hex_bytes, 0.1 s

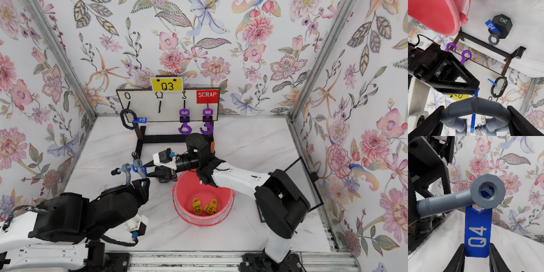R -178 608 359, -97 7 -22, -23 -29 93, 28. L -197 581 292, 22 54 81, -89 45 -6, 75. Camera 880, 1 77 64, 100 -1 0

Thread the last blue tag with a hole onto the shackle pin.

8068007FF7FC80B808FFF800800800800800800A5B
